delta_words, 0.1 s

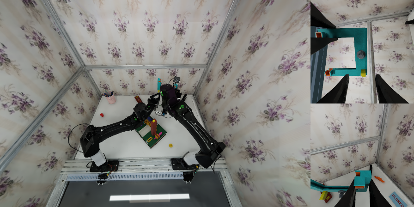R 129 431 495, 36 18 92, 92 7 -38, 21. L 25 506 494, 57 -15 81, -3 98 20, 51. Camera 883, 0 76 65, 100 0 0

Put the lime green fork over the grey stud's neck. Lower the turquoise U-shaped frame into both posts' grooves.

R right 0 tipaway 0 close 21 L right 4 up 5 away 9 tipright 1 open 1
